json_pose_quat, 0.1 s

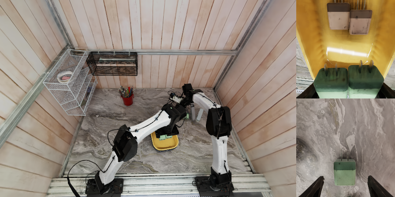R 498 -171 53, 22 32 -92, 81 -58 -1, 73. L 241 -43 131, 0 1 -100, 16 -99 -1, 84. Camera -83 71 880, 63 -2 -77, -2 -100 0
{"right": {"position": [0.498, -0.171, 0.053], "rotation": [0.094, -0.872, -0.448, -0.175], "gripper": 0.073}, "left": {"position": [0.241, -0.043, 0.131], "rotation": [0.004, -0.997, -0.080, 0.002], "gripper": 0.084}}

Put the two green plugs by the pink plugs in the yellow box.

{"right": {"position": [0.498, -0.170, 0.048], "rotation": [0.093, -0.872, -0.447, -0.175], "gripper": 0.072}, "left": {"position": [0.240, -0.044, 0.122], "rotation": [0.000, -0.997, -0.076, 0.002], "gripper": 0.043}}
